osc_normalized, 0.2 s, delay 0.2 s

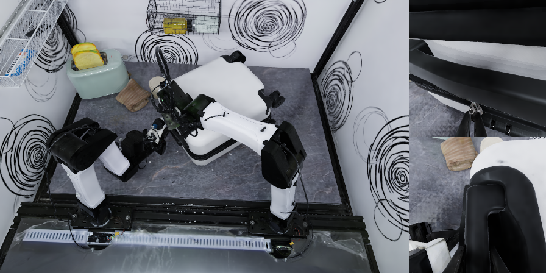R 323 73 195, 53 35 -77, 55 -83 1, 29. L 326 109 83, 81 -53 -26, -57 -82 -11, 6. Camera -176 -43 894, 51 0 -86, 3 -100 2

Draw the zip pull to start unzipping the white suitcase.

[0.000, -0.001, 0.000, 0.000, 0.000, 0.000, 1.00, -0.183, -0.159, -0.002, -0.100, 0.061, -0.249, 1.00]
